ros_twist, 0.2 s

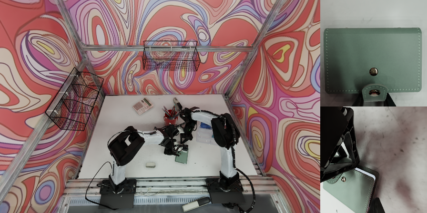R 250 -88 40, -45 30 -84, 87 -3 -48, 0. L 190 -37 17, -14 -46 -88, -96 26 2, 21. Camera -124 74 888, 63 -1 -77, -2 -100 1

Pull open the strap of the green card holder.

right_twist: {linear: {x: -0.011, y: -0.015, z: -0.004}, angular: {x: 0.00, y: 0.00, z: 0.00}}
right_gripper: {position: 0.001}
left_twist: {linear: {x: -0.010, y: -0.007, z: -0.006}, angular: {x: -0.58, y: 0.15, z: 0.08}}
left_gripper: {position: 0.014}
